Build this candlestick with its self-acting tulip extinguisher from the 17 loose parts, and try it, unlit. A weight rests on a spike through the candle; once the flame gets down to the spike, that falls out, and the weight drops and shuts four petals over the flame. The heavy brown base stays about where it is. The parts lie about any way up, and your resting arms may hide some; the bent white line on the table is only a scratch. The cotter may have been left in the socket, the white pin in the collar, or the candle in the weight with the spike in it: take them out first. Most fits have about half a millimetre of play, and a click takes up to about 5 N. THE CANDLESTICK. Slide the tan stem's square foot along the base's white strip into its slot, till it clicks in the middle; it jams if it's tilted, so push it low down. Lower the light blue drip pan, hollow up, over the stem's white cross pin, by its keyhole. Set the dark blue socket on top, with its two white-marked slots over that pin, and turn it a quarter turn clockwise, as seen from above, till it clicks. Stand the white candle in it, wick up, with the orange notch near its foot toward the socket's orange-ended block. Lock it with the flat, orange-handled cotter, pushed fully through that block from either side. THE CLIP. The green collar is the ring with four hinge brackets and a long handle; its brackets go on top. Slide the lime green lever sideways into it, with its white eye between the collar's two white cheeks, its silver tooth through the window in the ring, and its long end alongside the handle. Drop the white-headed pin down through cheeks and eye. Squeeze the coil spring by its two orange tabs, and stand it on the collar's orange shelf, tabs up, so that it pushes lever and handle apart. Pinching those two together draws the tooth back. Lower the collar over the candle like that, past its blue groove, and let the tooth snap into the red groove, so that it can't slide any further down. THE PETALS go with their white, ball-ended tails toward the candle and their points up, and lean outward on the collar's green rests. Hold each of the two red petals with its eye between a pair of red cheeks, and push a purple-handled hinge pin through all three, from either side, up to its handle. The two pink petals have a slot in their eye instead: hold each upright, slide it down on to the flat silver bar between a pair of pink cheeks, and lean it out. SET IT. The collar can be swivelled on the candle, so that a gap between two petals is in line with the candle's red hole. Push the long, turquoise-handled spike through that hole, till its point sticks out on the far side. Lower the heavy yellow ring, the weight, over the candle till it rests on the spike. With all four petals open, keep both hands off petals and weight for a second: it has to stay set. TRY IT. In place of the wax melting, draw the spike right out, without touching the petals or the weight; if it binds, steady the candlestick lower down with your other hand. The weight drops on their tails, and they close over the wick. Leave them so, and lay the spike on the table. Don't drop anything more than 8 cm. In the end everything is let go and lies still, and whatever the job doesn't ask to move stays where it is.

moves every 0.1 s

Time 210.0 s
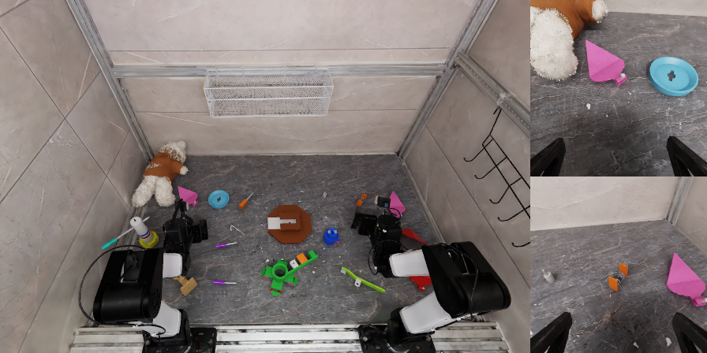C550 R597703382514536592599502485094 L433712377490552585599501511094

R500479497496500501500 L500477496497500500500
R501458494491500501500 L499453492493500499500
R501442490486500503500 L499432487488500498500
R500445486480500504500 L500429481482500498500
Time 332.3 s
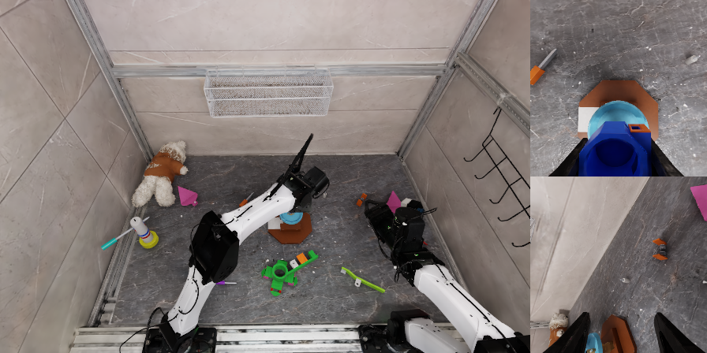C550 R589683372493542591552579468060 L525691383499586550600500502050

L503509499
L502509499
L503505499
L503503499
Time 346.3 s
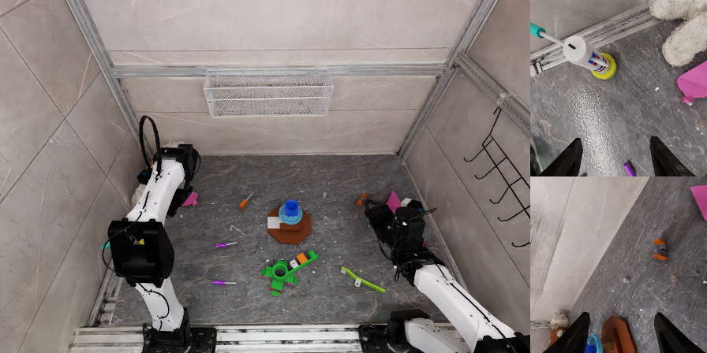C550 R589683372493542591552579468061 L423681369455589501529513595062

L458506487503472517500
L458507488503473517500
L459508488503473517500
L460510489502475517500
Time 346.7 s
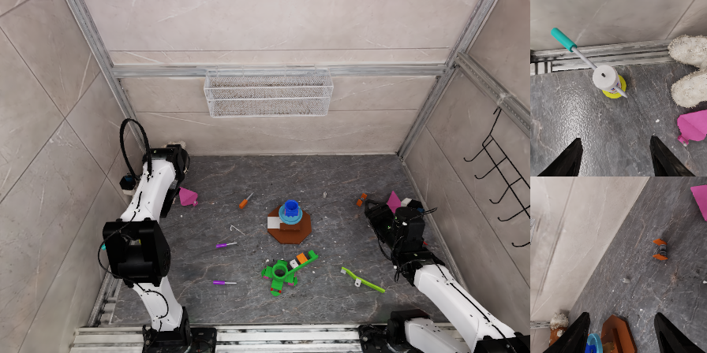C550 R589683372493542591552579468061 L413679367447585497503505600062

L464512490501478516500
L469513491499481515500
L477513493497487512500
L481516494496491510500
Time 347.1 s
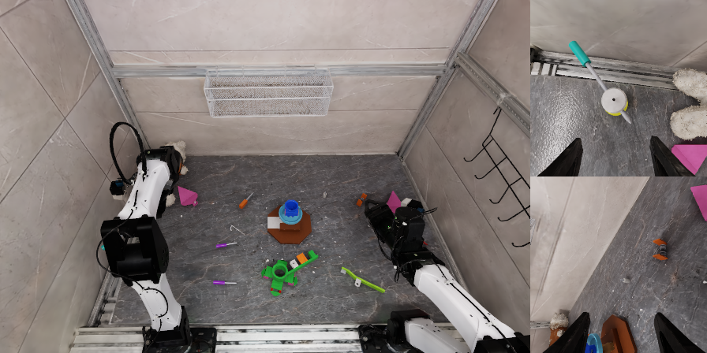C550 R589683372493542591552579468061 L406679365441580493486499599062

L483518494495494508500
L483520494494495508500
L483519494494495507500
L484519495495495507500
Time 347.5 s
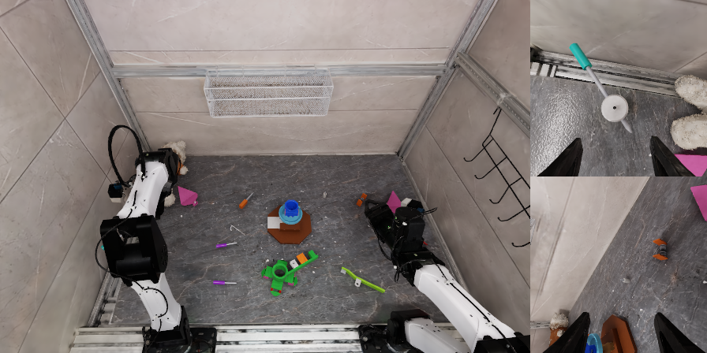C550 R589683372493542591552579468061 L404681365440580491483497598062

L485519495495496507500
L486519494494496507500
L488516495494497507500
L489513495494497506500
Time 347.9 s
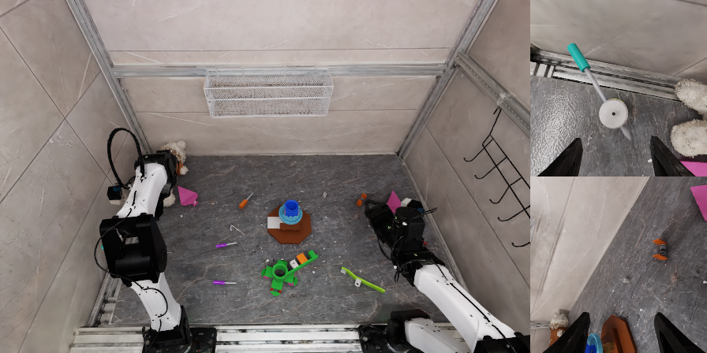C550 R589683372493542591552579468061 L402683365439579491481496598062

L490513494493498506500
L491513494493498506500
L491513493492498506500
L491512493492498505500
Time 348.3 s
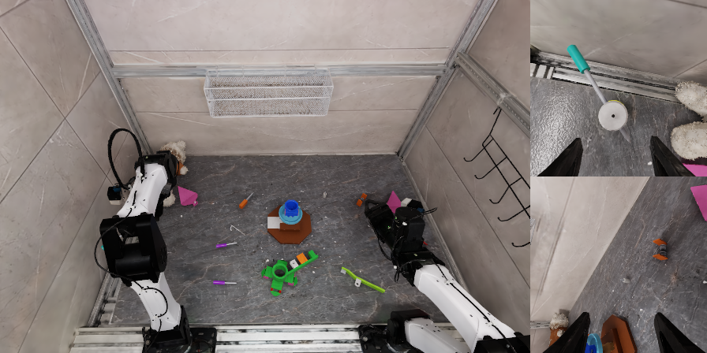C550 R589683372493542591552579468061 L402683365438578491481496598062

L492511494493498504500
L495507495495499503500
L497502496497499502500
L499500498
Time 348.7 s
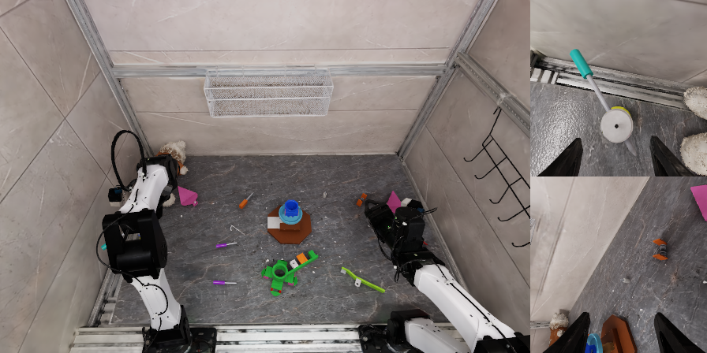C550 R589683372493542591552579468061 L400686364436575486479500598062

hold
hold
hold
hold
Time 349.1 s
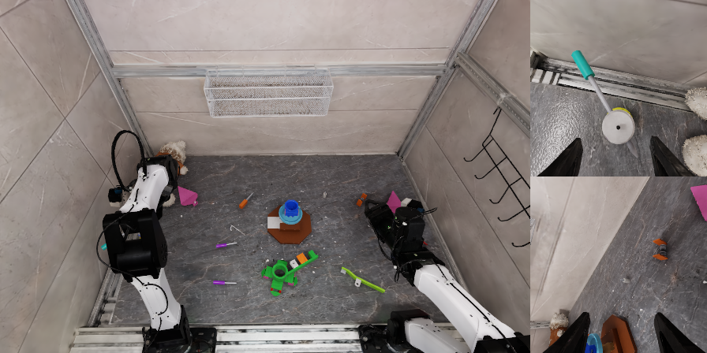C550 R589683372493542591552579468061 L400686363435575485479501598062

hold
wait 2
L497506501
L494512501502500500500
L492516501
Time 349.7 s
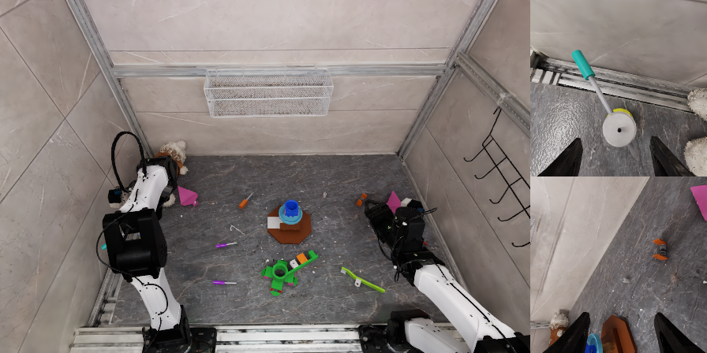C550 R589683372493542591552579468061 L399688363436575484478502597062

L491517501
L492512504
L493510504502502501500
L495507504
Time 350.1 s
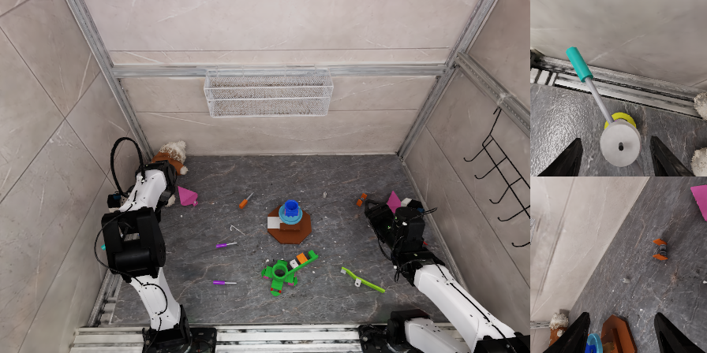C550 R589683372493542591552579468061 L397692362436575484477501597062

L495507503
L495506503
L494508502
L494507501
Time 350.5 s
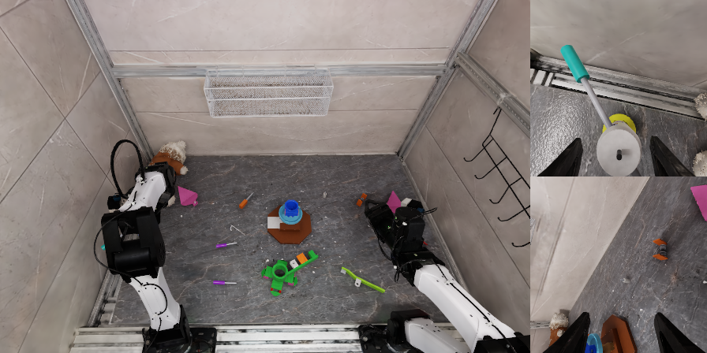C550 R589683372493542591552579468061 L396694362436575484477501597062

L495505502
L496503502
L497502502
L498502502
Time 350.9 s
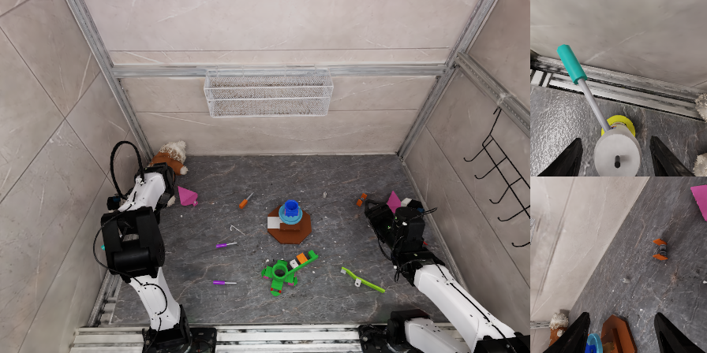C550 R589683372493542591552579468061 L395695362436575485478501597062

L498501501
L498501501
L498501501
hold
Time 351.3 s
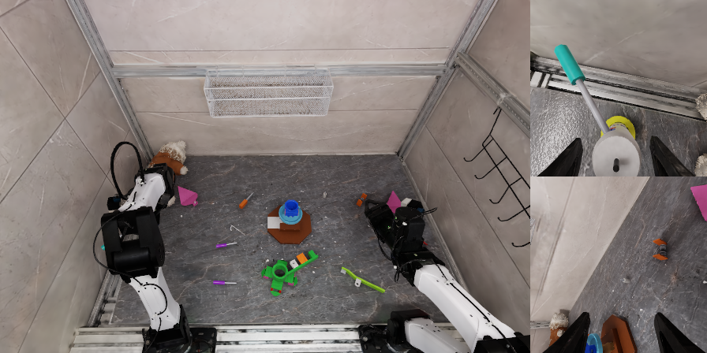C550 R589683372493542591552579468061 L395695363435575485478501598062

hold
hold
hold
hold
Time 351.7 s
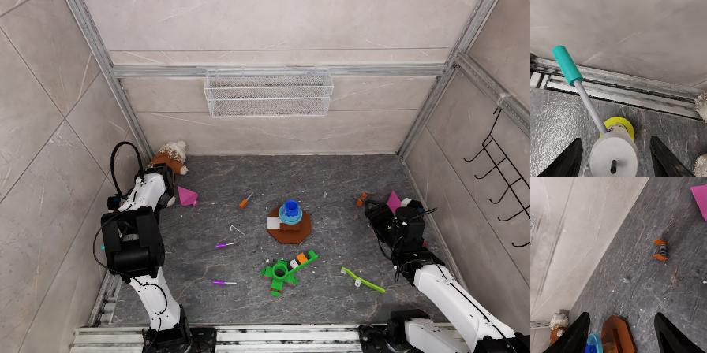C550 R589683372493542591552579468061 L395695363435575486479501598062

L500499499501500500460
L500499499501500500460
L500498499501500500478
L500498499501499499487
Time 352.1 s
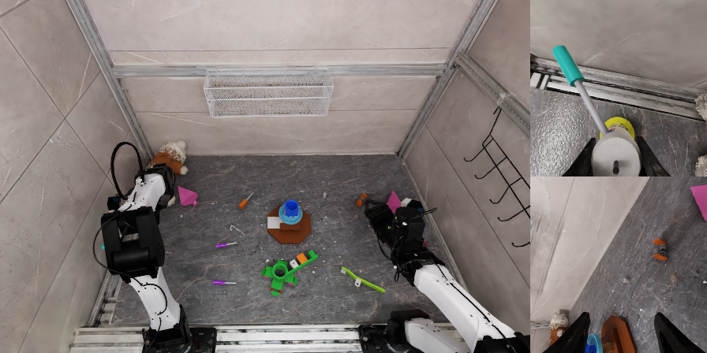C550 R589683372493542591552579468061 L395695363435574485479501598036

L500498500501499499487
L500498500501500500487
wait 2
R487494503503500504496 L500491500
R473487507506501508500 L501483500
R472485508507501509500 L501481500
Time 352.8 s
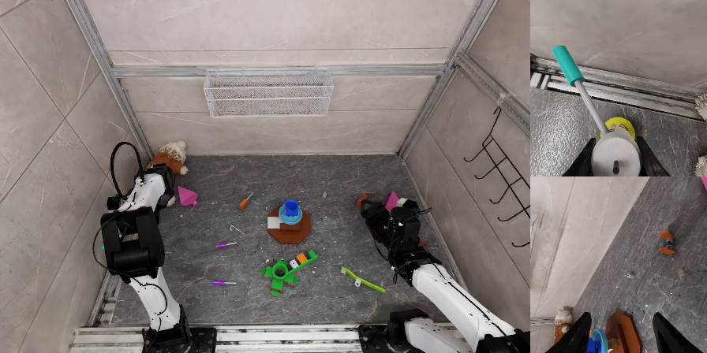C550 R583683372489541591550581470058 L395695363435575485479501598036

R472479511509504512494 L500475500
R474473514511507514494 L501472499
R473471514512507514500 L501472500
R472469515513507515494 L509469500
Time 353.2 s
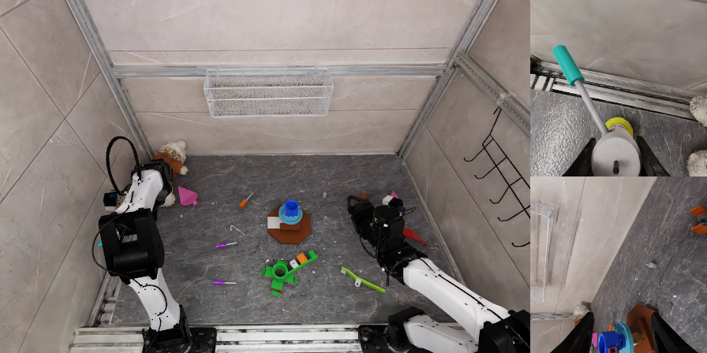C550 R572679375485534593541588475052 L395689363435575485479501598036

R473468515513508516494 L518467500
R474469514513508515500 L521468499
R473468514513508516494 L531470500500506500490
R472467514514508517494 L537473499500511500490
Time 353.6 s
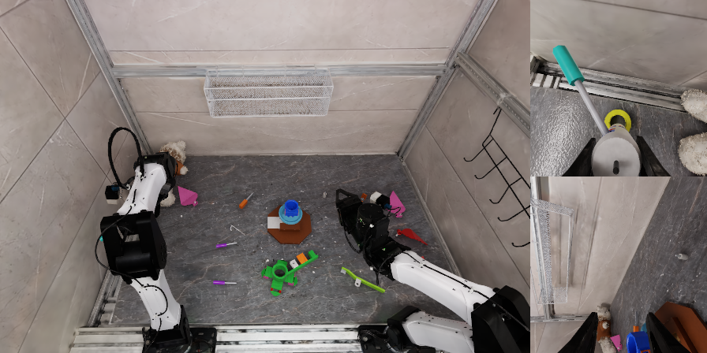C550 R561673379484524596528594482044 L400682364435575487482501598036

R474468513513508516500 L537476499500512500490
R473468513513508517500 L533479500501514500490
R473467513513508518500 L529485501500516500490
R474470512512507517500 L524491501500516500490
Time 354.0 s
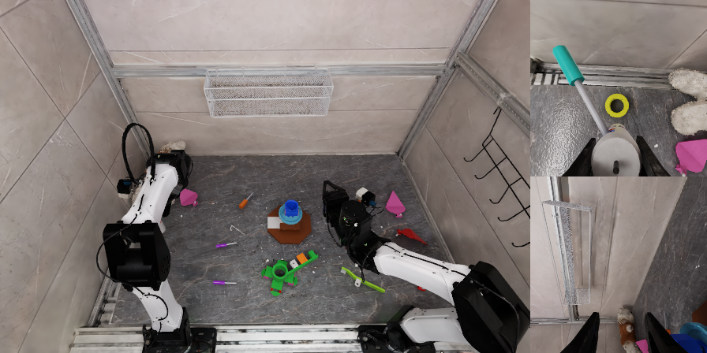C550 R549666383484512598515598490043 L410677364434575498497500600036

R477473518511506515500 L527492504500519500490
R480475525510506514500 L530492508501522500490
R486480523508505511500 L525492509501519500490
R492486512506504507500 L528492510502520500490
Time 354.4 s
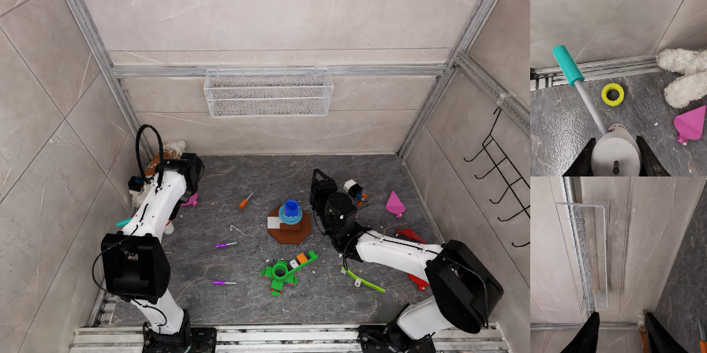C550 R542661390487503599504600498043 L418675364434575510516501599036

R499491502504503505500 L530492511502522500490
R500494499502502503500 L536492511502526500490
R500496500501502502500 L539490512502528500490
R500498500 L539489513503529500490
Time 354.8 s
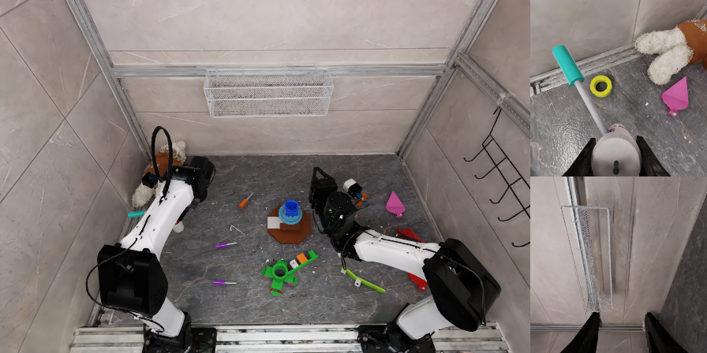C550 R542660390488501599501600499043 L428674366438575525539501592036

R500498500 L539489514503529500490
L540490514503529499490
L541489515503529499490
L542489516503529499490
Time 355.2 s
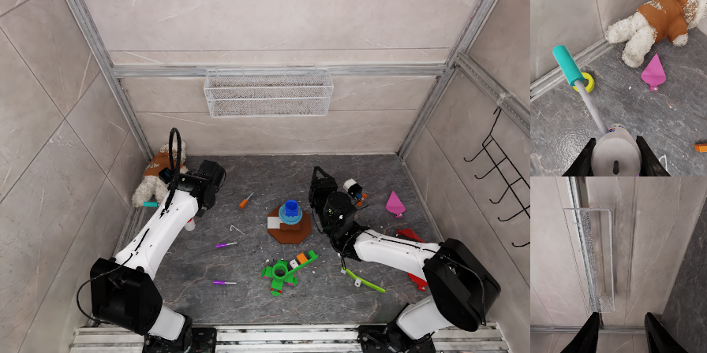C550 R542659390489500599500600500043 L438672367447575540563502578036

L543488516503529499490
L544488515503529499490
L545488515504530498490
L546487514504530498490
